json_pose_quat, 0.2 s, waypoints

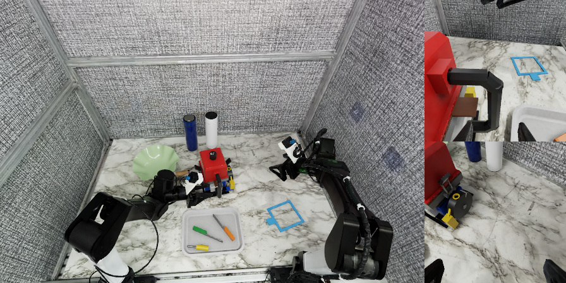R 368 -289 215, 62 53 -58, 64 -77 -2, 93. L 298 7 144, 19 -96 -22, -98 -19 1, 41. Camera -124 6 885, 68 -3 -73, -5 -100 -1
{"right": {"position": [0.368, -0.289, 0.215], "rotation": [0.162, -0.837, -0.299, -0.427], "gripper": 0.093}, "left": {"position": [0.298, 0.007, 0.144], "rotation": [0.400, 0.605, -0.494, 0.480], "gripper": 0.041}}

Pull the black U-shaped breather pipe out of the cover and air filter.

{"left": {"position": [0.311, -0.008, 0.142], "rotation": [0.385, 0.616, -0.479, 0.493], "gripper": 0.040}}
